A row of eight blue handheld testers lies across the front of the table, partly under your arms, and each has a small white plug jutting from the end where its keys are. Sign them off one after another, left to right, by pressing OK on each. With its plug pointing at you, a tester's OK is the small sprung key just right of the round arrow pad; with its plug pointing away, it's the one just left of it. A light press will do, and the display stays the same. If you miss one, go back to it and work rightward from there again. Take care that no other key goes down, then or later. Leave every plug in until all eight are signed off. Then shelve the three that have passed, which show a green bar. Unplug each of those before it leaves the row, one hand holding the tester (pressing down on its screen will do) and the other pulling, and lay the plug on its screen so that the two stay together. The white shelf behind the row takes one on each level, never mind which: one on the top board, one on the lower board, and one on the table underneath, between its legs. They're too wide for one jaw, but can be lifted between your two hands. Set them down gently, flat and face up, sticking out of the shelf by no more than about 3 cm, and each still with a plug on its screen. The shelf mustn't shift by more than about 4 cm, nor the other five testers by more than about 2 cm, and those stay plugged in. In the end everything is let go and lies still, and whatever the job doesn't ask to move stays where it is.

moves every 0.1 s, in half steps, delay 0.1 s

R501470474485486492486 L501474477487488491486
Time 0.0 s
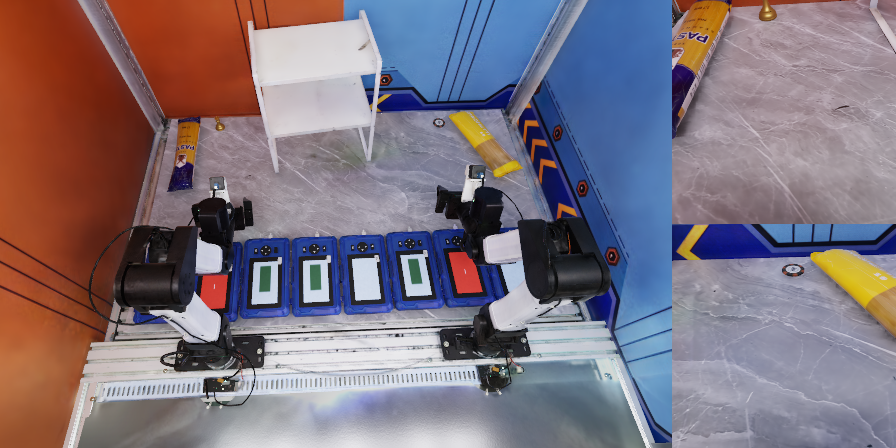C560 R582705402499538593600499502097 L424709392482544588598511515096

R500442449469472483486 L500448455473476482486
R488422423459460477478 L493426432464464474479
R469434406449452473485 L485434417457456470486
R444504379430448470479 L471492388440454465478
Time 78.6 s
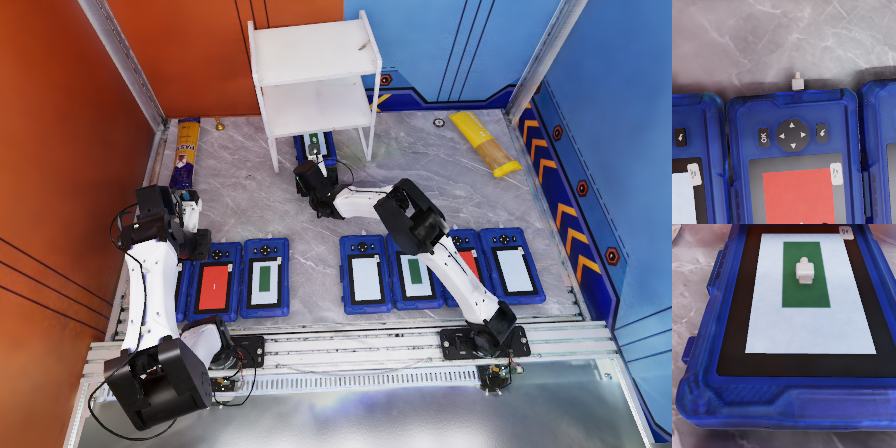C560 R485725427486550585598498517077 L426694350502592539600502491026

R505458403 L626522475501524493494
R509446412 L625524477498522493494
R521408431480502498494 L624522481501520496494
R534368450460506497494 L620518488504518496500
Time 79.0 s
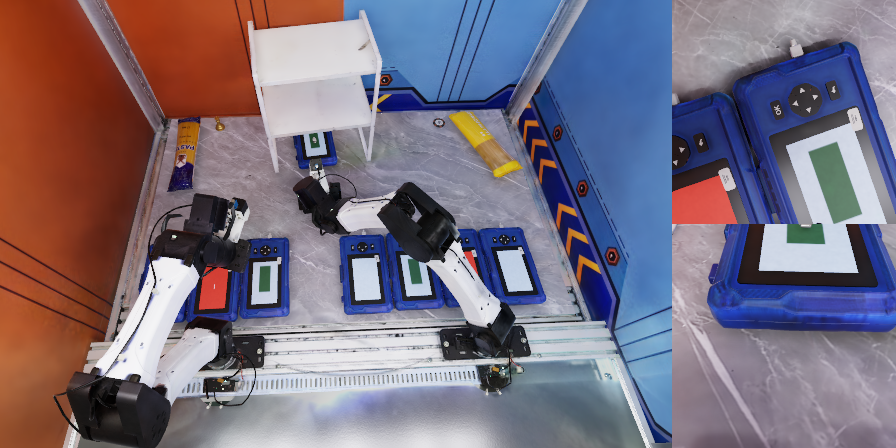C560 R486725414487555582598495519075 L450695346514592537595499468019

R566364452446508498490 L619518493507516495500
R593372446439508502493 L620518497508516494500
R629420427430508497489 L623518500508518494495
R641466413424508492493 L628514501509520492495
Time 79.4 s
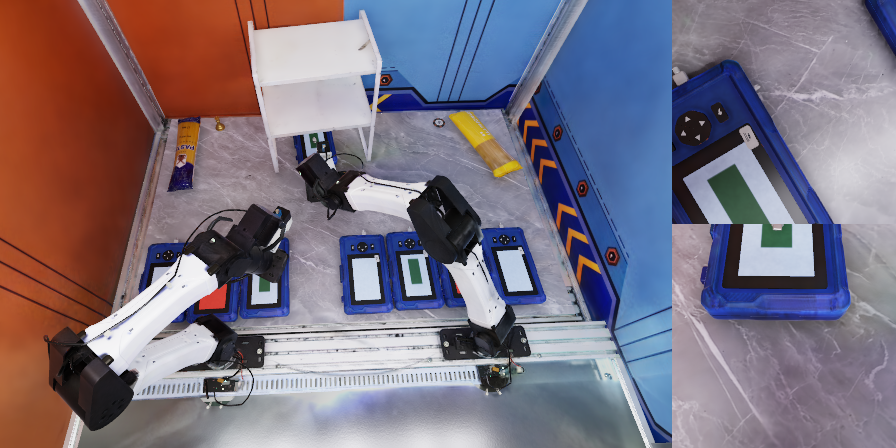C560 R497709410490575565599499517062 L471698343521592534587498451016

R637486402422504492490 L631504503514522491495
R630480399423504493493 L639494506516524488500
R627464399426502496489 L644490507516526485500
R624454402428502497493 L645492505515526486500
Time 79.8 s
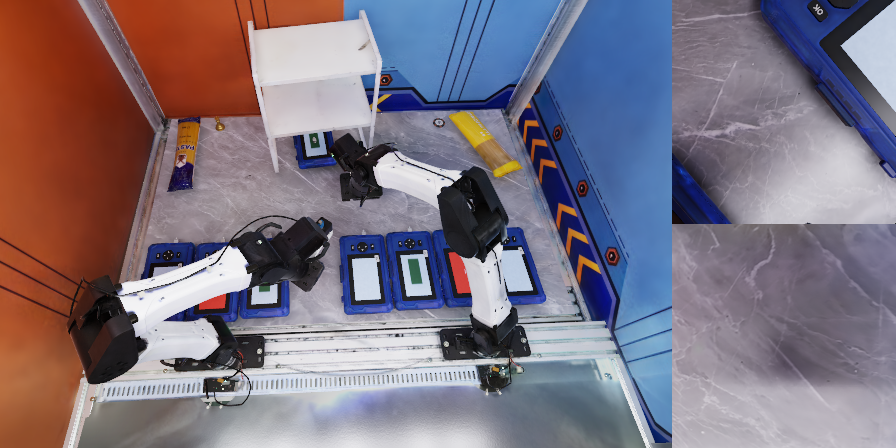C560 R520714399498595530599498511049 L491701341528591532578499437012

R622452402429500499490 L645494503515528486500
R622452402429498499493 L647494500515530486500
R619466399429496499489 L649494498512532487495
R617484398428494497493 L648496495513536488495
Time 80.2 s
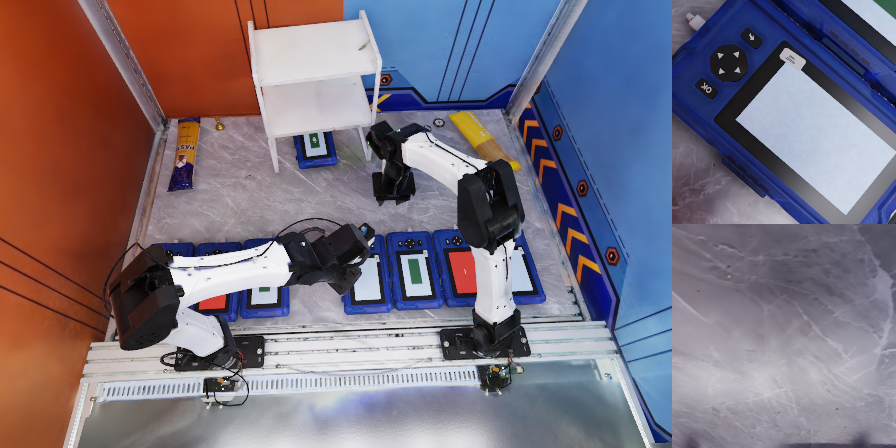C560 R538713391499600500600501507038 L510702340535589530568498427010

R576500417446492498500 L648496492511538488500
R536514435464492498500 L648500484511540488500
R504510453482490500500 L648500481509540490496
R495506461489492501500 L647502478509542490500
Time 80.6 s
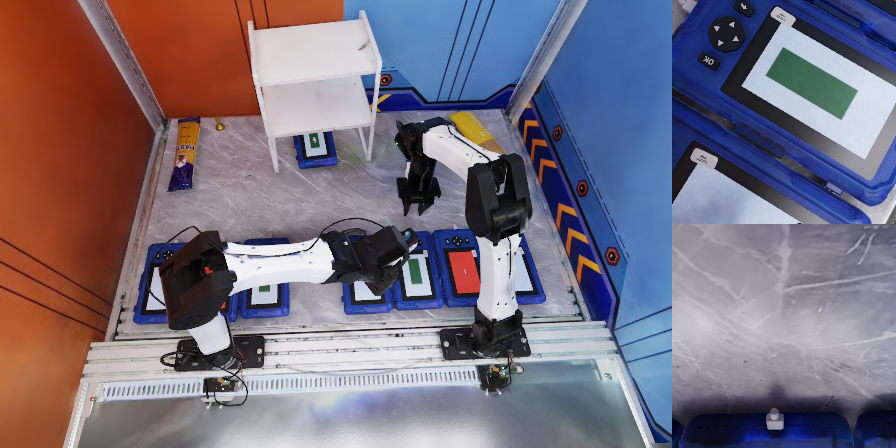C560 R551716383500597476600501505033 L536702340544586527553500415000

R494498471493492499500 L601522483507532493500
R494494476496494499500 L554542487505520494500
R496490478496494499500 L518552489503510497500
R497488476496496499500 L509556490501506499500
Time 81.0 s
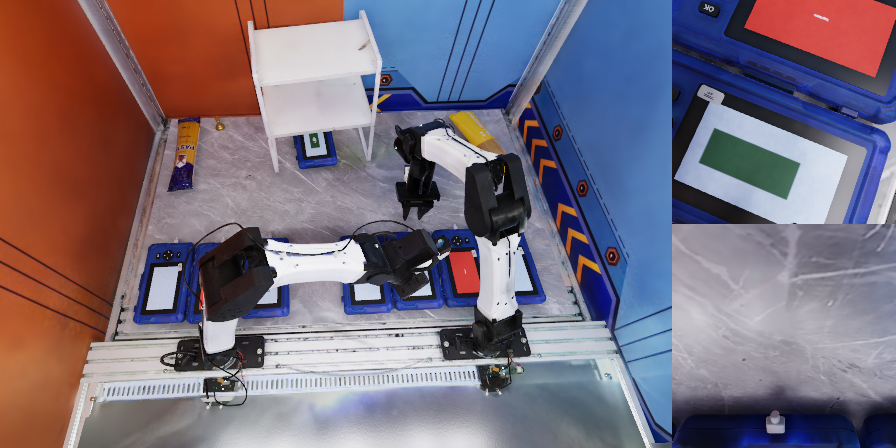C560 R551718383500597475600502507033 L548705339549584524543501410000

R497488476494496498500 L508552491
R497488476494496498500 L506546490
R499488477496496499500 L506532490
R502488480 L505524491
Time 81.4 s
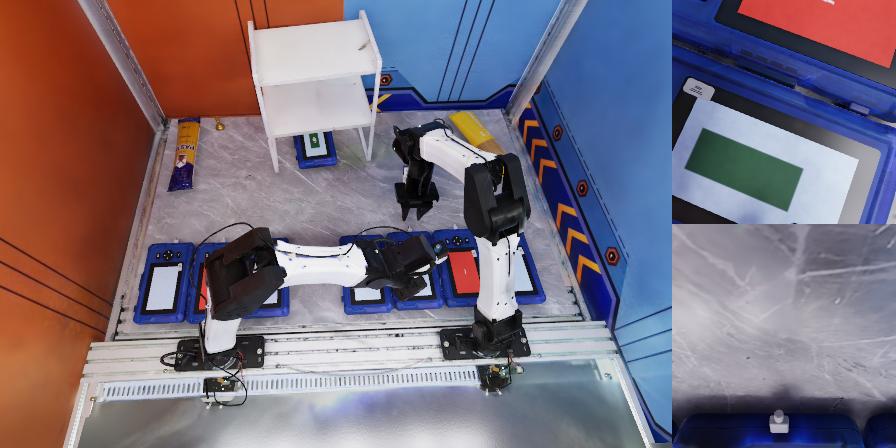C560 R550718381501597474600501508033 L548710339549584524543501410000

R503486487 L505520488
R501484496 L502522489
R499484501 L501522487
R497486503 L499524489
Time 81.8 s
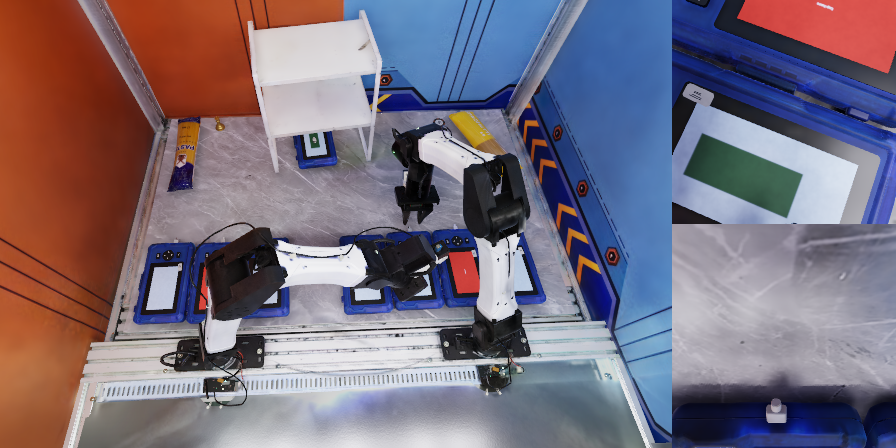C560 R551717379502596472600501509033 L549710339550583524542501409000

R497492503 L499520489
R497496503 L501514493
L503504497
hold
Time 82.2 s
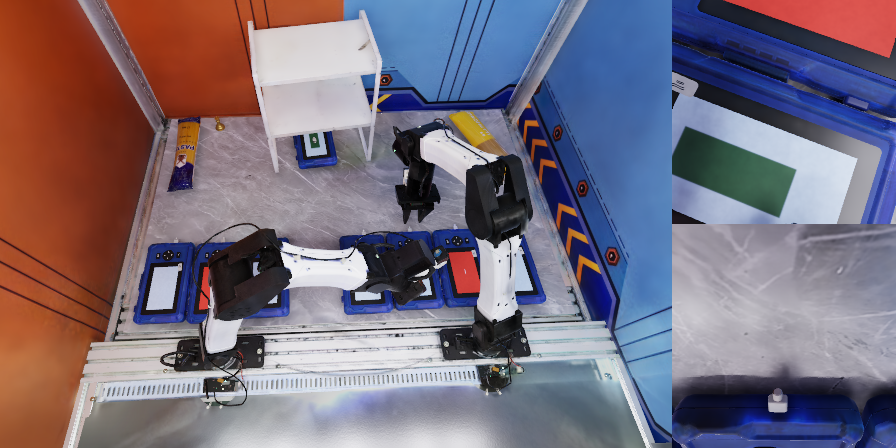C560 R550716379501596473600501509033 L548713338549584523541501409000

hold
hold
hold
R499526499 L500520497
R497552495 L501538496500502500500
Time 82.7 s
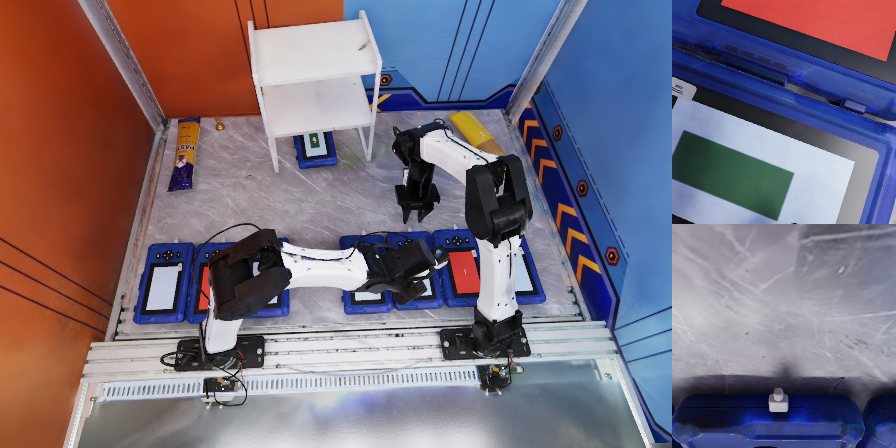C560 R550716379501596473600501509033 L549713338550583523541501409000

R497562492 L500542497
R498560493 L501536499
R496546502 L501518499500500500500
R497538503 L494518498500500503500
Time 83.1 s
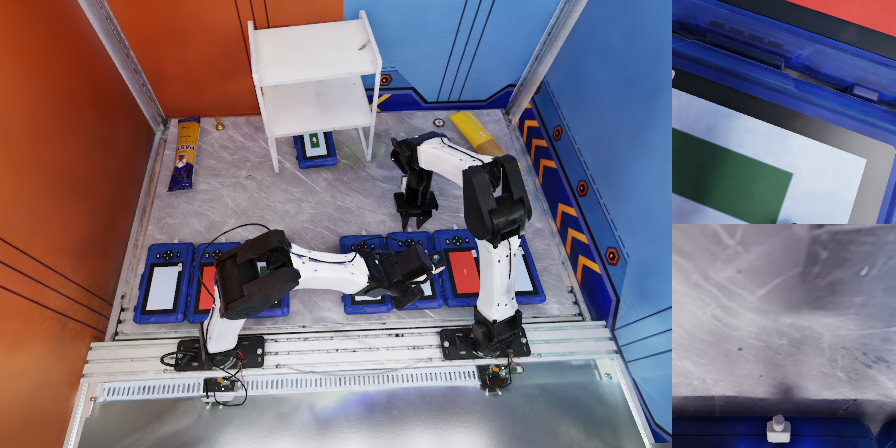C560 R550723377502596473600501510033 L549718337550583523540501408000

R497530503500502500491 L487522494498500509500
R499528501499502499491 L481528494496500510500
R500524500499502499495 L481528494496500510500
R501524499 L481528494496500510500
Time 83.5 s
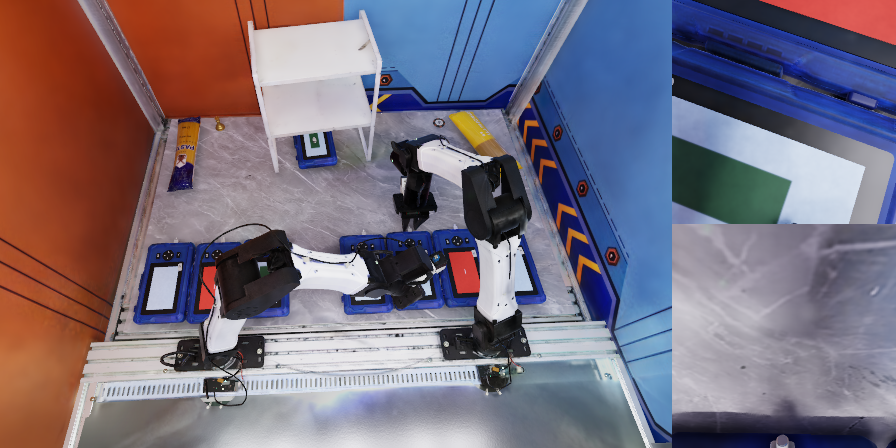C560 R550724378501597474599502510024 L549718337551583523540501408000

R503524497497502497476 L481528494496500510500
R504524496497502497476 L480528493495500512500
R502522494496502499492 L480528493495500512500
R497520495 L480528493495500512500
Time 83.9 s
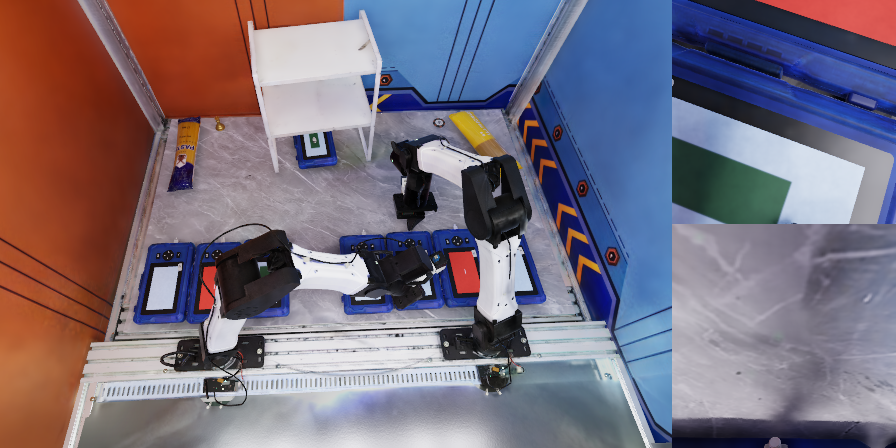C560 R550724378502597475599501510000 L549718337551583523540501408000

R498518493 L480526493496500510500
R498518493 L481526494496500510500
R498516493 L481526494496500510500
R498514493 L480526493495500512500
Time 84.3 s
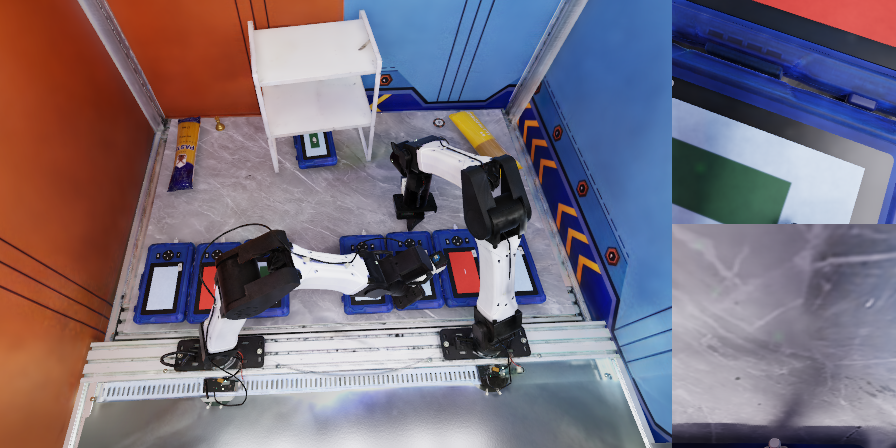C560 R550726379501597475600501510000 L549718337551583523540501408000

R499504501499502499500 L480526493495500512500
R498504514503502500500 L480526493495500512500
R497504524507502501500 L481524494496500510500
R495504533511500502500 L483524495496500510500
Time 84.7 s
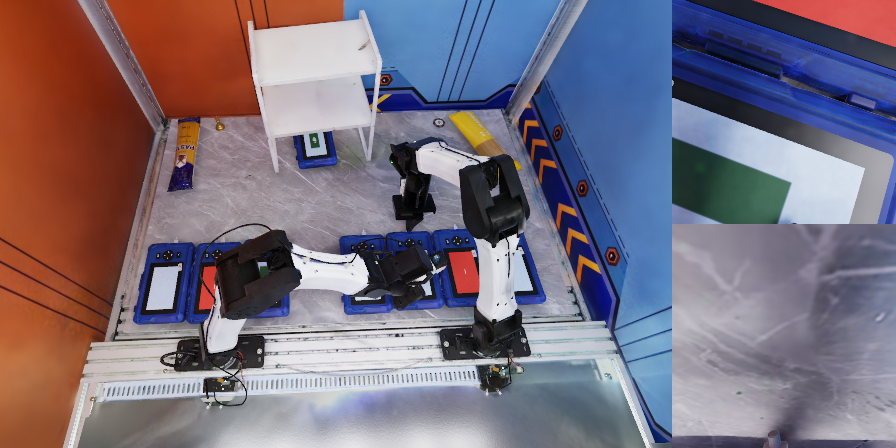C560 R550726379501597475600501509000 L549718337551583523540501408000

R495502536513500503500 L483524495496500510500
R493502542516500503500 L483524495496500510500
R494502546516500503500 L483524495496500510500
R492502552519500503500 L483524495496500510500
R493502553519500503500 L483524495496500510500
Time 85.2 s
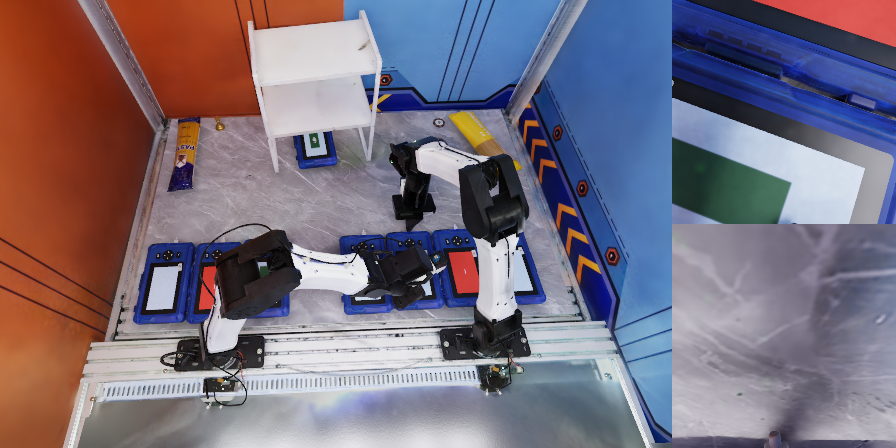C560 R549726379501597475600501509000 L549718337551583523540501408000

R493500556520500504500 L483524495496500510500
R492498560523500504500 L483524495496500510500
R492498557523500504500 L483524495496500510500
R493496550520500504500 L483524495496500510500
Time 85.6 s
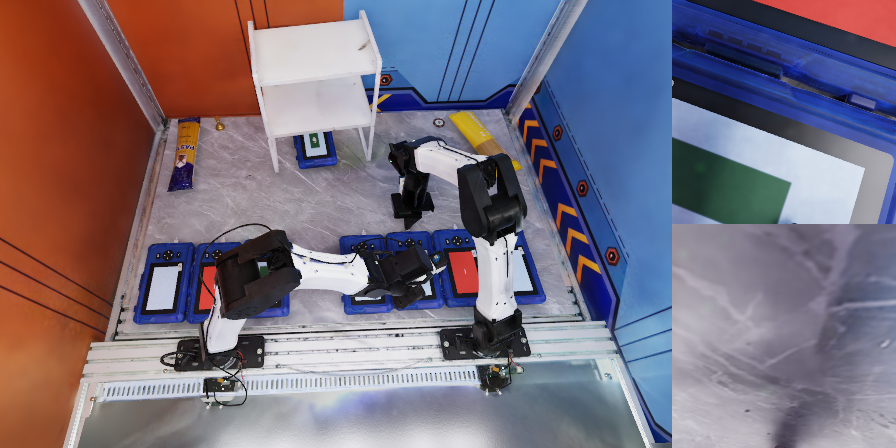C560 R548727382500598478600502509000 L549718337551583523540501408000

R497492543517500502500 L483524495496500510500
R501484533513500501500 L483524495496500510500
R501484533513500501500 L483524495496500510500
R501486533513500501500 L484524494496500510500
